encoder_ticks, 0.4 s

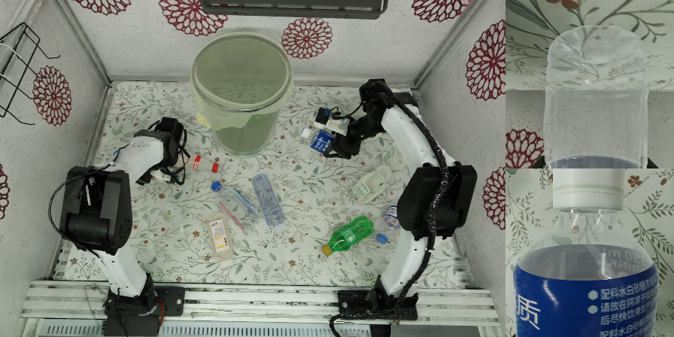R joints 4 120 103 -67 -28 -64, 422 -198 113, 8 46 -88, 94 -32 -8, 59. L joints -7 110 71 -50 -53 91, 354 393 83, 12 78 -61, -99 15 0, 58. Camera -25 38 860, 44 -1 -90, 1 -100 2
2089,3412,3214,1291,1728,1321,59,1963,3300,2851,1476,1449,3081,58

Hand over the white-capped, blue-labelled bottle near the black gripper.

2127,3292,3065,1397,1553,1380,43,1963,3300,2851,1475,1450,3081,45
